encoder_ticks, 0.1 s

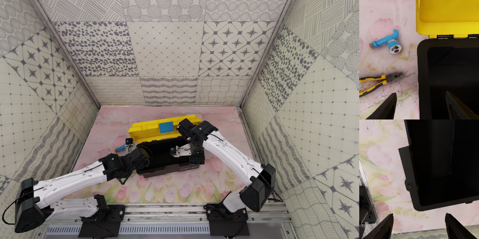R joints 41 85 85 -85 6 -51, 208 -148 203, 12 -2 -99, 99 3 12, 71. L joints -55 68 50 -50 -36 -56, 222 156 151, 64 7 -77, 14 -99 2, 68. Camera -120 -70 884, 63 -1 -77, -1 -100 0
2520,3013,3015,1076,2119,1466,71,1419,2819,2621,1474,1639,1406,68

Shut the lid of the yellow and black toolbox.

2426,2963,3015,1071,1999,1431,78,1389,2741,2655,1430,1642,1418,74
